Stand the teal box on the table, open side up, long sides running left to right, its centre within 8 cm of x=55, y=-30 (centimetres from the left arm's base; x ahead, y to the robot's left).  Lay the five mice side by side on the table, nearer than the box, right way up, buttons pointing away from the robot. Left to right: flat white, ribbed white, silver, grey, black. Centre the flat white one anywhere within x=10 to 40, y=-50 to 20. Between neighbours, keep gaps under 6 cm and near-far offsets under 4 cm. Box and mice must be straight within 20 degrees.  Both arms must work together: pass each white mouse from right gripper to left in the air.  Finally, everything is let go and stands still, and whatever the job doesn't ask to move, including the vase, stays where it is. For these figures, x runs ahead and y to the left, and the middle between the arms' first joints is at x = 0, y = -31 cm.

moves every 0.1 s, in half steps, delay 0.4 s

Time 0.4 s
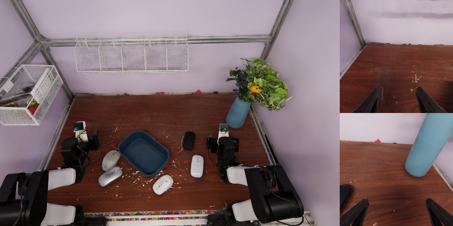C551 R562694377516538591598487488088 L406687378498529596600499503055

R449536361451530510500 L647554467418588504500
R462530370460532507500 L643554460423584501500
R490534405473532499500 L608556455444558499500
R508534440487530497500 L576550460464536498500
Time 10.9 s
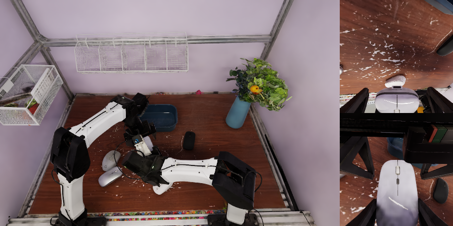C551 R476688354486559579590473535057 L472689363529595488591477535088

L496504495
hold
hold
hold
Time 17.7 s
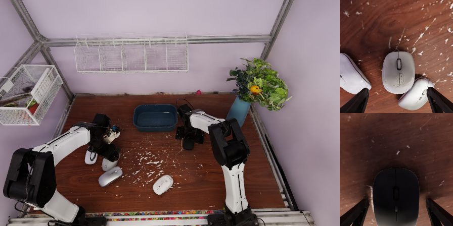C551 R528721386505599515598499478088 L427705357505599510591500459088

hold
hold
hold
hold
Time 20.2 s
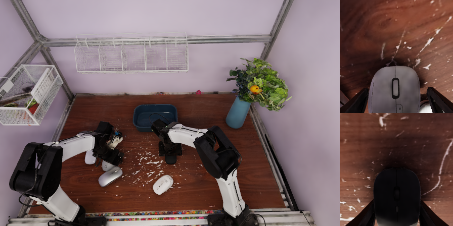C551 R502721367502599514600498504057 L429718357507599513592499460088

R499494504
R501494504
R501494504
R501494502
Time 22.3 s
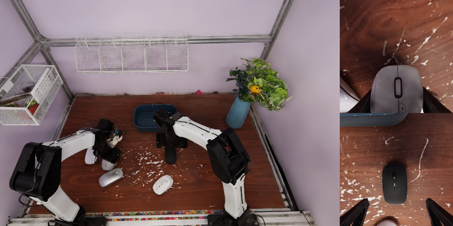C551 R506702369498598519600502501088 L431713358505599511592499461064

R529518486491488498500 L622522528499438502490
R506508492496488501500 L611534532502444501490
R493500498499490504500 L563550524502458501490
R493500498499492504500 L526560520503470503490
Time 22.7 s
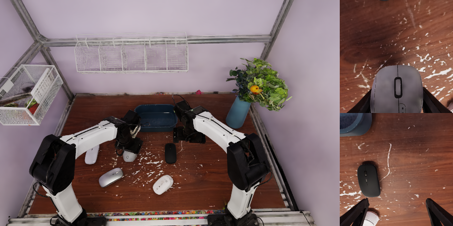C551 R525696370502598518600499498088 L457706364505599513597499474064

R493502498499494504500 L502546516502480501490
R495502497499494502500 L495534520506486500490
R495502497 L497522519506492500490
L497514518506494500490
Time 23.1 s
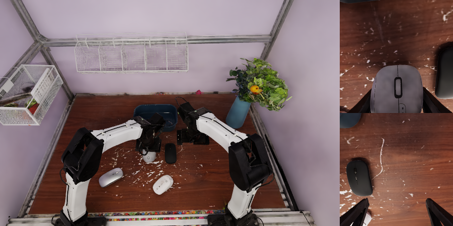C551 R527697368502599516600498500088 L475713365501599512600499494064

L497510518504494501490
L496508516504496501490
L494510514503496503490
L493510512503496503490
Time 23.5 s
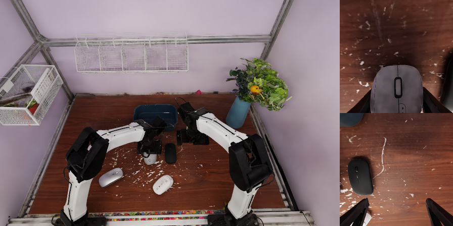C551 R527697368501599516600499503088 L475717365501599512600500499064

L493508512
L496504509
L498500509
L499500504
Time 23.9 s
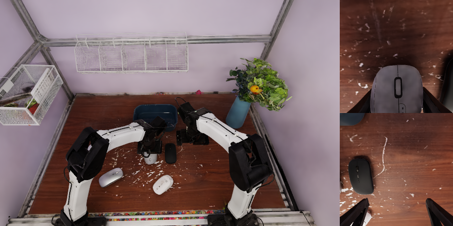C551 R527697368501599516600499503088 L475717366501599513600500499064

L499498504
L499498504
L501500504
hold
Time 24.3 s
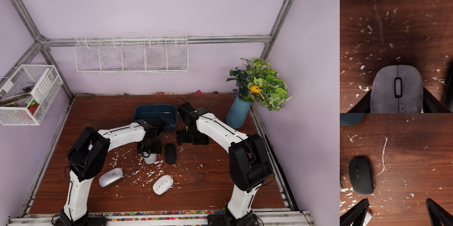C551 R527697368501599516600499503088 L475718367500599513600500500065

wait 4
R487502483494478502500 L500472500500500500525
R471504464489456505500 L499446498500500500525
R463506450482426511500 L478410481498516501522
R459508441477402515500 L451384460494532502500
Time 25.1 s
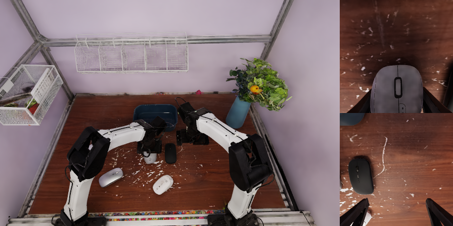C551 R527697368501599516600499503088 L475718367499599514600501501065

R456508440477386521500 L413382427490556501500
R455508436478378525500 L390392404489576499500
R455508434481376530500 L377430381487592499500
R456510433483376536500 L380462376487602499500
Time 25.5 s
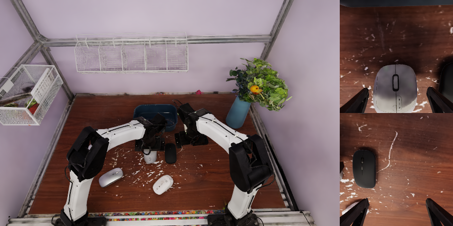C551 R523698365495599512597502522088 L475713369499599515600501499088

R456514431487376541500 L387490376491606496500
R455518429488376545500 L390504381494610493500
R455522427489378551500 L406516393499600490500
R454522426493380556500 L422520406503590487500
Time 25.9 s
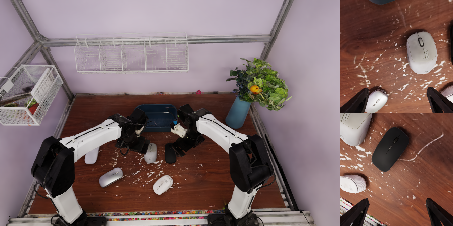C551 R517698359481598499570514570088 L456698358502599513595503470088

R454520426497384563500 L456528431503568487500
R454516424500386568500 L481534455503550487500
R449516423504392576500 L508522477503534487500
R448516419507398579500 L517510487504522484500
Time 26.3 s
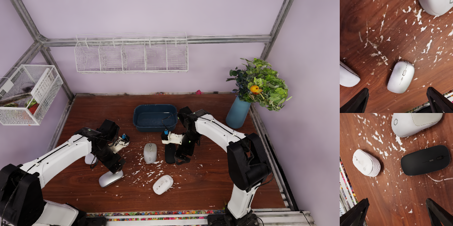C551 R510698351468593483516524596088 L434699342504600508575502434088

R452522424503424563500 L521498492504514484500
R451526435501448549500 L520498490503510487500
R461520457496472532500 L519498486501508487500
R474512474493486519500 L519498486501506487500
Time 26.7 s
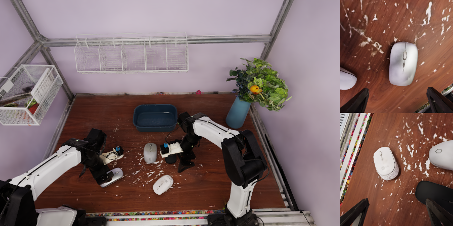C551 R505700343457585468465518592088 L428704335506600505560501420088

R486506485491494511500 L517496487501506489500
R489506484488496508500 L512496492500504492500
R493506483487498506500 L509498495
R493506483487498504500 L503502497
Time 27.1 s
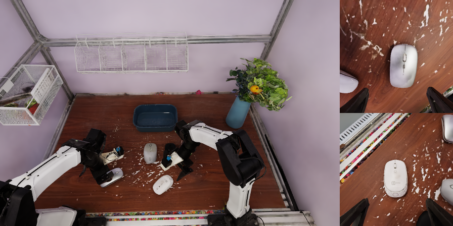C551 R500703333451575457435501576088 L428704336508599507557501418088

R496506485488498501500
R498502486490500501500
R499500490494500500500
R502498493
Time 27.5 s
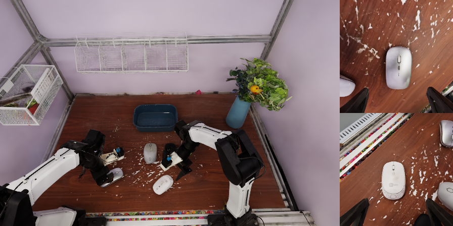C551 R498703333448573456433498575088 L430704335513599507556499417088

R503500495
R503500495
hold
hold
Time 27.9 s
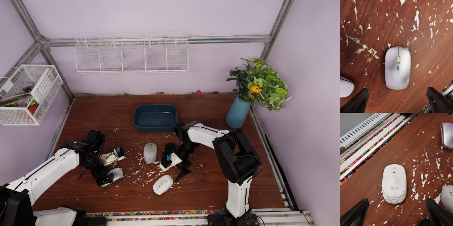C551 R498704332447571453433499574088 L430704335513599507555498417088

hold
hold
hold
R495520495 L504532499501502502500
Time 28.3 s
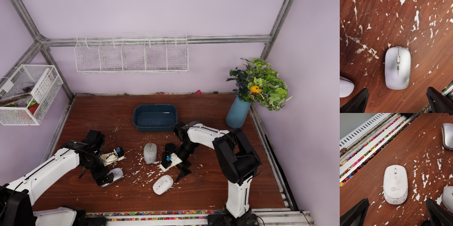C551 R498703332448571452433500574088 L430704335513599507555498417088

R488540487 L508562500501506502500
R481564483500498500500 L509582502501506502500
R474576489 L510578514504504501500
R473568501 L509548526510502499500
R475554507507504504500 L509526531512502499500
R477532515508504508500 L508508527512502499500
